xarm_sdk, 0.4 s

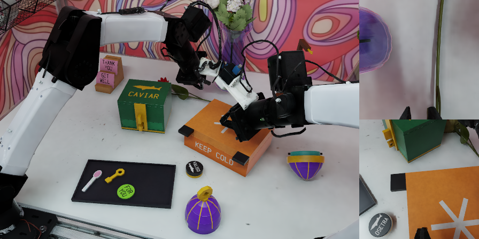R 292 -95 126, 38 69 -62, 88 -48 0, 0. L 513 6 73, 42 -28 -87, -89 7 -45, 15. Camera -243 -130 566, 74 20 -64, 26 -97 0
right.set_servo_cartesian([292.1, -94.7, 126.3, 179.8, -51.8, 61.5])
right.set_gripper_position(0)
left.set_servo_cartesian([513.3, 5.9, 72.6, -152.5, -12.7, -100.9])
left.set_gripper_position(138)

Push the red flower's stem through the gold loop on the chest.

right.set_servo_cartesian([291.9, -94.5, 126.6, 179.8, -51.8, 61.5])
left.set_servo_cartesian([506.8, 5.9, 57.8, -155.4, -12.7, -100.4])
left.set_gripper_position(148)
